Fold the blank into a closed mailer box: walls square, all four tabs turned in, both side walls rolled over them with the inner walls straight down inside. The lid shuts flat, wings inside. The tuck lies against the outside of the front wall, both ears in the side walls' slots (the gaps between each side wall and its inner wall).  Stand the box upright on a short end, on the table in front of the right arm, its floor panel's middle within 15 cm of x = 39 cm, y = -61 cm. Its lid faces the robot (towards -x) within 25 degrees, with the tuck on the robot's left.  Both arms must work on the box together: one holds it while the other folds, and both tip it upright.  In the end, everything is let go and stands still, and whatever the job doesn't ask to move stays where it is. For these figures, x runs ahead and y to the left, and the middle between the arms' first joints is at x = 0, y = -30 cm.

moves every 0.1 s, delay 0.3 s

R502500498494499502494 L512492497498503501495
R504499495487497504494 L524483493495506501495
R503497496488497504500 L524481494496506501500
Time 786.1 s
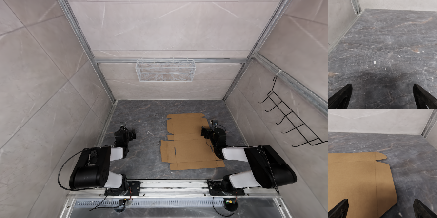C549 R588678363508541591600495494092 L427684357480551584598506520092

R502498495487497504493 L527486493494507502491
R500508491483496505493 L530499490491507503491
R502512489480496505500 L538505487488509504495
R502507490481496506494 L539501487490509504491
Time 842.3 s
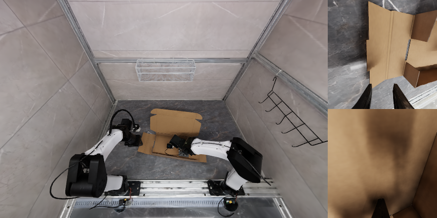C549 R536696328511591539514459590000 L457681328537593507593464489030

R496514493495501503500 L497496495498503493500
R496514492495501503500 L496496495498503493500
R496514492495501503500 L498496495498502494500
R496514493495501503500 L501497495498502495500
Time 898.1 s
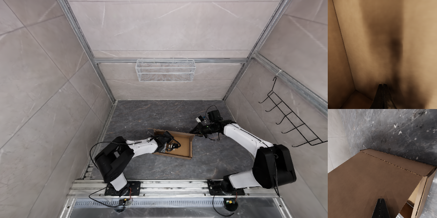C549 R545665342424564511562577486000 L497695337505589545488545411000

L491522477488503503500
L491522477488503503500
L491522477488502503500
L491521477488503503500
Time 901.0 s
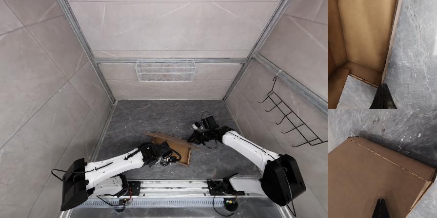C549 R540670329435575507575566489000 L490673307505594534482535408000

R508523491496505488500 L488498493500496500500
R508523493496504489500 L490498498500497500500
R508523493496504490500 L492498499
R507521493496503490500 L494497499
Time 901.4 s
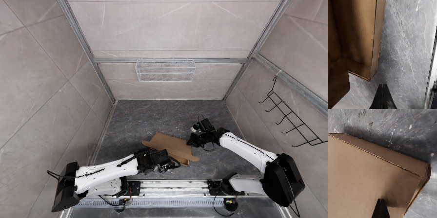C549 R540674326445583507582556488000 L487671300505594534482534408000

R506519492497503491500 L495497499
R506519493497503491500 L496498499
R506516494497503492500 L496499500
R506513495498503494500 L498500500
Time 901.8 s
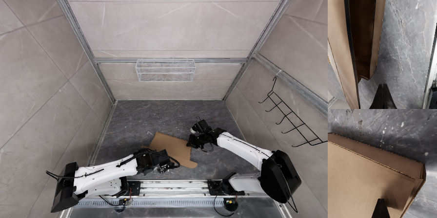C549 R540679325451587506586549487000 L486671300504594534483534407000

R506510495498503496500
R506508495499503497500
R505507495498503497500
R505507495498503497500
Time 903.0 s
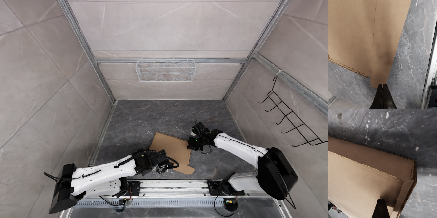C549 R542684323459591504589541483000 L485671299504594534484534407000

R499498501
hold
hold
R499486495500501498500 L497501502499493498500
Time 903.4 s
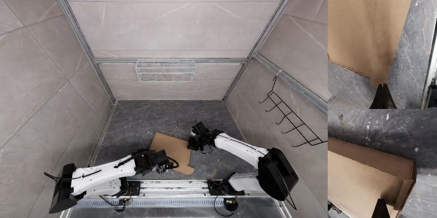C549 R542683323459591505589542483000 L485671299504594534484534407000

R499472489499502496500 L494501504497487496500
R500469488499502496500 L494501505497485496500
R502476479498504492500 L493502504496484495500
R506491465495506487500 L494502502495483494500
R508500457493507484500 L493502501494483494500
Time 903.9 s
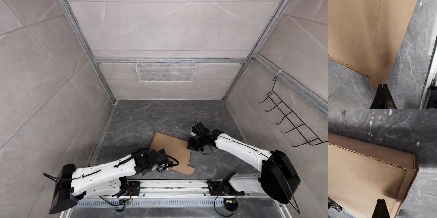C549 R541679321459591505590541484000 L484671301503594534491534407000

R510502457493509482500 L493502501494482493500
R513503458494512480500 L493502500493482493500
R514503460494512481500 L493502500493483493500
R514500460495513481500 L493502500493483493500
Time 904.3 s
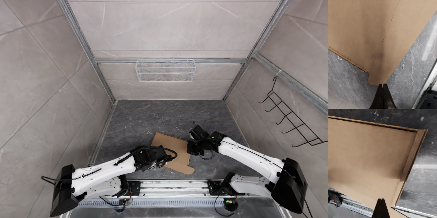C549 R539674311467594504593534483000 L482671303502595533508532406000

R514498461496513481500 L493502500493482492500
R512496463497513481500 L494502499494483493500
R511497478499511486500 L493502500493481492500
R512499493500510489500 L492503500492478491500
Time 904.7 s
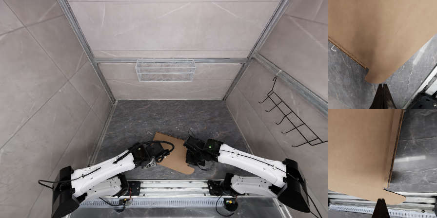C549 R540675296482598500596517478000 L480671305502596529527527408000

R511500502500508492500 L490503502492476491500
R509500503500505494500 L491503501492475490500
R507499503500503495500 L491503501492475490500
R506499503500502495500 L491503501491475490500
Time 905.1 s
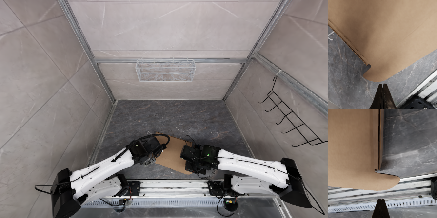C549 R541674288491600499595508471000 L477672307502597525547521414000

R505499502500502496500 L492502501491474489500
R504500501500501497500 L493502501491475489500
R503500501 L494502500492476490500
L495502499493479491500
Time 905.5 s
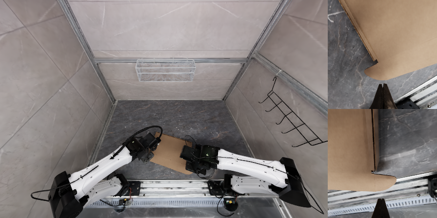C549 R542674288494600499595505469000 L473672309504598521570512429000

L497502499494482492500
L496502499494483492500
L496502500494483492500
L496502500494483492500
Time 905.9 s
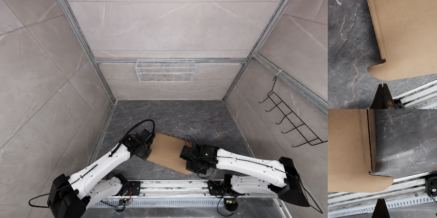C549 R543674288497600499595503468000 L470673311507598517585503448000

L499502498495489493500
L502502497496494495500
L503502496497498496500
L503501496498499497500
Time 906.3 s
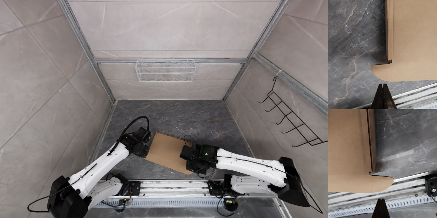C549 R543674288497600499595503468000 L468673312510598515593497464000

L503501497498499498500
L502501497
L502501497
L501501498
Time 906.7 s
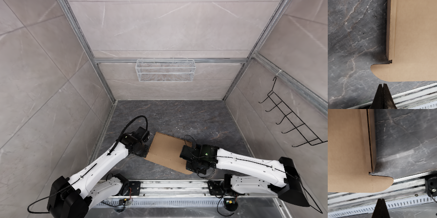C549 R543674288497600499595503468000 L468673312511598514594494467000

hold
hold
hold
hold
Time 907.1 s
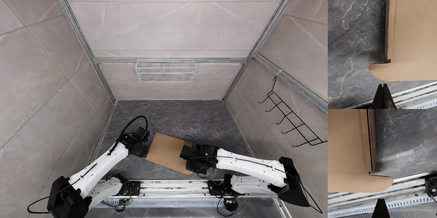C549 R543674288497600499595503468000 L468673311512598513594492468000

R499511499 L499510502
R499522499 L498521503
R500533499 L498530505
R502537498 L500530508
R500528499 L503520511503502498500
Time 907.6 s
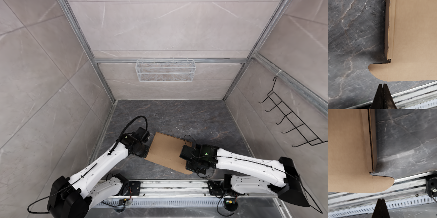C549 R542675289496600500595504468000 L468675311512598512595492468000

R496522500 L505516511504503498500
R495519500 L506513509504503498500
R498517499 L506512506503503499500
R498516499 L507510504502502499500
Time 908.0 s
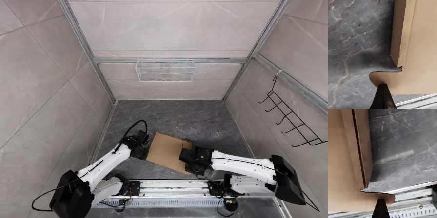C549 R543684288498600499595502468000 L466684311511599510595492470000

R497513500 L509508504502502499500
R497512499 L509507503
R497510499 L510505501
R496507499 L511503500
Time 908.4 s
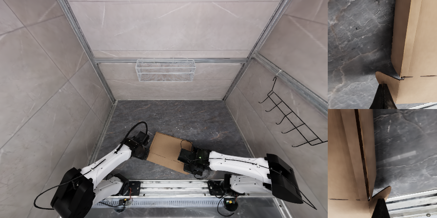C549 R541688289496600500595504468000 L467687312512599512595492469000

R495506499 L511502499
R493504500 L511502499
R493502501 L508502500
R493500501 L506502501
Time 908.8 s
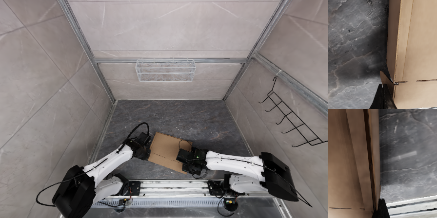C549 R540690290497600499595503468000 L469689311513598512594491468000

R493499500 L506501501
R493499501501501503500 L506500502
R492499501501501503500 L506501502
R492499501501501503500 L506501501
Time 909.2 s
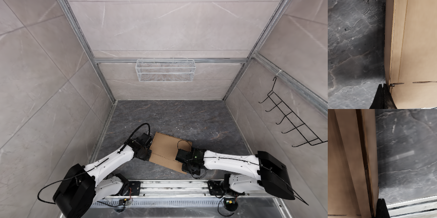C549 R540691290499600498595500468000 L470689311512599512595493469000

R493499501 L506500502
R493499500 L506499502
R493499500 L505499502
R494499501 L505499502
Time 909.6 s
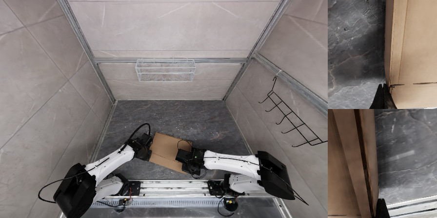C549 R541691290499600498594500467000 L470689311511599512595493469000

R494499501 L505498502
R494499501 L505498501
R494499501 L505499501
R499499499 L499499503
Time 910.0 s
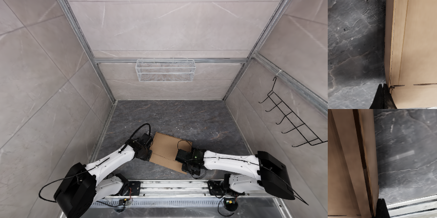C549 R541691290500600499594500466000 L470690311510599512595494469000

R503499498 L495499504
R505500497 L494499505
R508500496 L491499503
R513501494 L489499501
R517502493 L487499500
R521502492499499497500 L484499499
R525504490498499495500 L482499499499501503500
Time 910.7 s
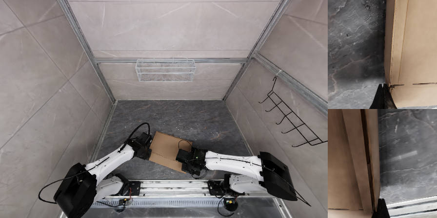C549 R539690290496600500594504466000 L470689313513598514595492468000

R527505490497499494500 L482499498499501504500
R527506490497500492500 L483500496499500505500
R527507490497499492500 L485500495499500505500
R526507491497500491500 L485501495499500505500
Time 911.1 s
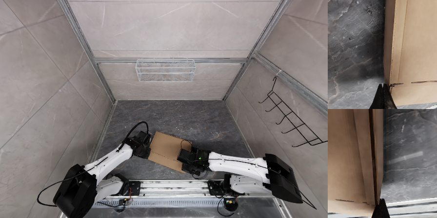C549 R538689290490599502594511467000 L469689314517598514594488468000

R526507491497500491500 L485501495498499506500
R526507491497500491500 L485502495498499506500
R526507491497500491500 L486502495498499506500
R524506492497500492500 L489501496499500504500
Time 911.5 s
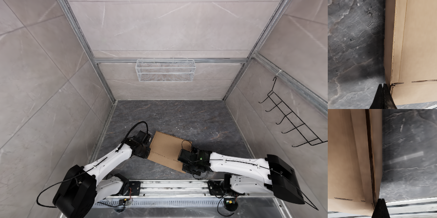C549 R538689290489599503594511467000 L469688314518597514594488467000

R518503494497499493500 L492501497500500503500
R512502497498500495500 L495501498
R507501499499500497500 L498501499
R504501500
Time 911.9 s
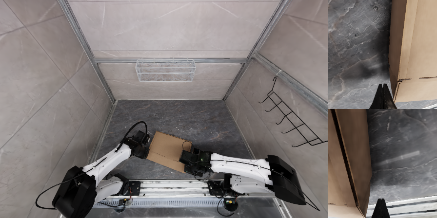C549 R542690288493600501594507467000 L467688314515598513594490467000

hold
hold
hold
hold
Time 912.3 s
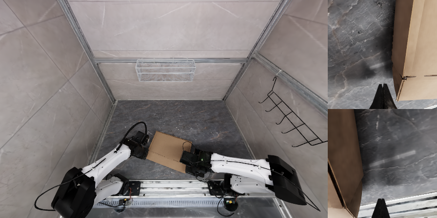C549 R545690287497600499594503467000 L466689313513598513594491467000

R500478501 L500479501
R501457500 L499457501
R495448502 L504448501
R491452504 L508451500
R492474515501500497514 L518475488503499500523
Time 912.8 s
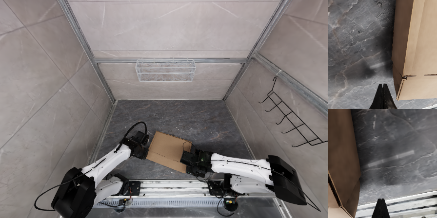C549 R545688287498600499594502467000 L465687313513598512594492467000

R492491527501500495512 L528493480505499501523
R488499538502500495508 L536499480510497500516
R489500530503499497500 L525501489509494499500
R484497532504498499511 L526501496512491498524
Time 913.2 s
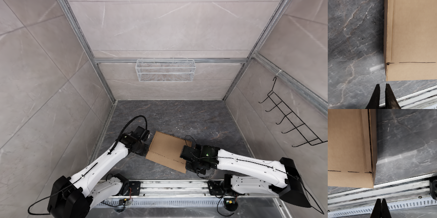C549 R542675290495600500594505467008 L470674313515598516593492464015

R481497536505498500512 L530500498515491496524
R477497545505498499507 L540500494518493496513
R482498535505498500500 L530499499514492495500
R481499535505498500512 L530499502515490495524
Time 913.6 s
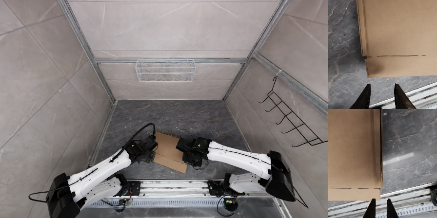C549 R539676299500600501594501466019 L479675306513596523592496462040

R481499537505498500512 L532500501516490495524
R477499546506499499506 L541502494518493496513
R482499537505499499500 L531500498514493496500
R483499536505499499512 L519495506511492495500
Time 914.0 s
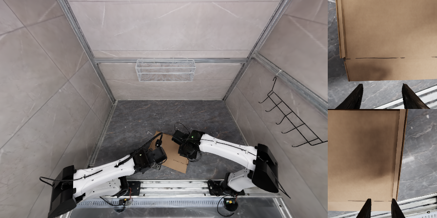C549 R535676310501600504594500467031 L489676302515592536592500462064

R482499538505499499512 L510489511508492493500
R479500545505500499506 L508489509506495494500
R485501535504499499500 L507491507504496496500
R487501534504499498512 L507492505503497496500
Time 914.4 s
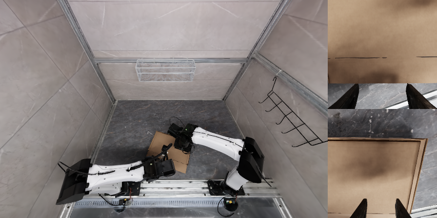C549 R530676321503600507594500467043 L496679299514588545593504463070

R486501535504499498512 L506492504503498497500
R481501542505500498506 L505494503502499498500
R486502534504500498500 L503497501
R490502529503500497512 L502499500
